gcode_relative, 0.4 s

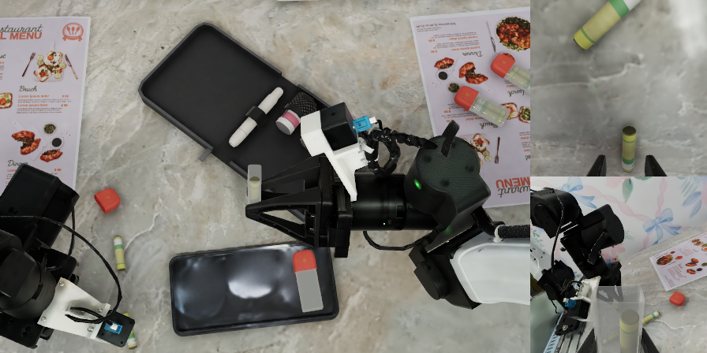R 235 -2 178, 1 100 -1, 90 -1 -45, 25. L 152 243 37, 0 1 -100, -93 37 1, 27. Camera 3 -4 850, 36 0 -93, 0 -100 0

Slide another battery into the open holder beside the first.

T1 G91 G1 X0.0 Y0.0 Z0.0 A0.0 B0.0 C0.0 S0.0
T2 G91 G1 X-0.4 Y0.2 Z-11.0 A0.0 B0.0 C0.0 S27.6
